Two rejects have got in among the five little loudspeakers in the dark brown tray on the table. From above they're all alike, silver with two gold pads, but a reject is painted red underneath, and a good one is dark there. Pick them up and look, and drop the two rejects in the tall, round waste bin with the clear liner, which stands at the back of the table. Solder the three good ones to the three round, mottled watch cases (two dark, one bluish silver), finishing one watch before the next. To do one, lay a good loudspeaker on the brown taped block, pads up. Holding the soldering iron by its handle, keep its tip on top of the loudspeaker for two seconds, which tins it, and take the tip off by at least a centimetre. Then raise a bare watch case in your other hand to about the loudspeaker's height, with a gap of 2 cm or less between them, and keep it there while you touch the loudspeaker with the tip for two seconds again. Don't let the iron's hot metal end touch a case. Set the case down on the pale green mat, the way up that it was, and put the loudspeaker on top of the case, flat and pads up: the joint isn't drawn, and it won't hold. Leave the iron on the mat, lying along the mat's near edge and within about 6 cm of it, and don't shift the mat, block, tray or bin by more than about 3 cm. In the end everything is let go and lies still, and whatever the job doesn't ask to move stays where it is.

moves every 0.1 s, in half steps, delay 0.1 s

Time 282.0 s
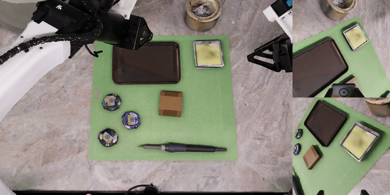C572 R556684334424563518559555559039 L495669341557576531579459454025

L400406558527474522500
L400408558525474522500
L399408556525474522500
L397406555527474522500
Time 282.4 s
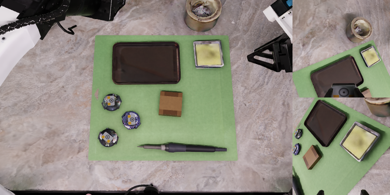C572 R556684334424563518559555559039 L481652352547573550587470461025

L393412558525474522500
L390418561525474522500
L398442559522476521500
L408472558516478521500
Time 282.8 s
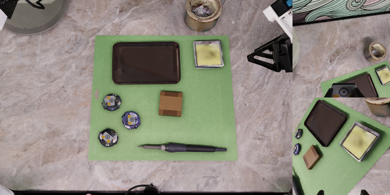C572 R556684334424563518559555559039 L466635361536566566593479470025

L418496557512480520500
L444502546509488516500
L443500549510488516500
L436496556517486516500
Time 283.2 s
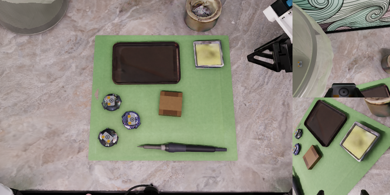C572 R556684334424563518559555559039 L454633367526564572597485478025

L423492568521484515500
L439494560516486514500
L439500560516486514500
L440504562516486514500
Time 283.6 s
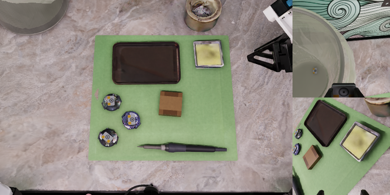C572 R556684334424563518559555559039 L444632374518560578598490485025

L432500564518486514500
L438502556516486512500
L449508551512488513500
L461512546509490512500
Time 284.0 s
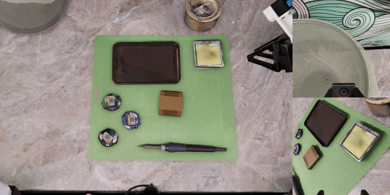C572 R556684334424563518559555559039 L435630380511554583599494490025

L462514543509490510500
L463512539509490510500
L466510536507492511500
L473514530505492509500
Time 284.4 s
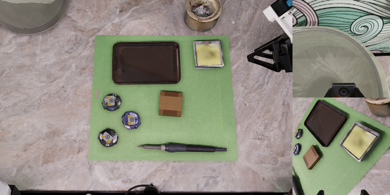C572 R556684334424563518559555559039 L431630384508551586600496494025

L475520530503494510500
L475518530503494510500
L473516530505492509500
L474516528503492510500
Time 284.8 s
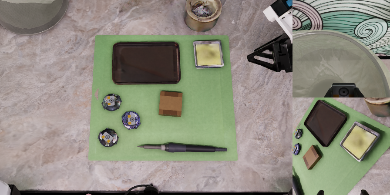C572 R556684334424563518559555559039 L428630386506549587600497495025

L480516524502494508500
L485516521500496508500
L487516520500496508500
L489516520500496508500
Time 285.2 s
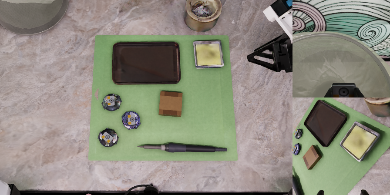C572 R556684334424563518559555559039 L427630387504548587600498496025

L491514519500496506500
L490514517502496506500
L492510515502496506500
L494500508
